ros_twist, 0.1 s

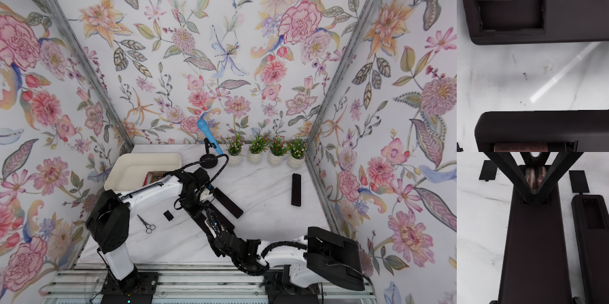R 166 -2 81, 59 59 -55, 70 -71 0, 47. L 249 83 90, -5 -5 -100, -71 -70 7, 44. Camera -112 -68 870, 68 0 -73, 0 -100 0

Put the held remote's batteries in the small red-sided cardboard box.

right_twist: {linear: {x: 0.000, y: 0.000, z: 0.000}, angular: {x: 0.00, y: 0.00, z: 0.00}}
right_gripper: {position: 0.001}
left_twist: {linear: {x: 0.001, y: 0.000, z: 0.033}, angular: {x: 0.00, y: 0.00, z: 0.00}}
left_gripper: {position: 0.038}
